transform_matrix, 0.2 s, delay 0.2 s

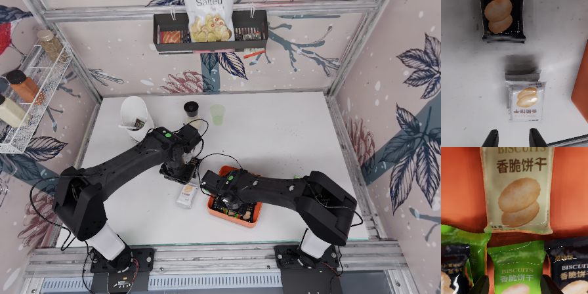R 171 -70 31, 14 -4 -99, -37 -93 -1, 47. L 240 112 108, -1 1 -100, -36 -93 0, 28. Camera -91 -34 866, 52 1 -85, -2 -100 -2
right matrix: 0.918 -0.372 0.138 0.171 -0.371 -0.928 -0.040 -0.070 0.143 -0.014 -0.990 0.031; gripper: 0.047
left matrix: 0.932 -0.362 -0.013 0.240 -0.362 -0.932 0.005 0.112 -0.014 0.000 -1.000 0.108; gripper: 0.028

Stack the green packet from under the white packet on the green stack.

right matrix: 0.922 -0.365 0.125 0.167 -0.361 -0.931 -0.052 -0.073 0.136 0.003 -0.991 0.025; gripper: 0.039
left gripper: 0.020
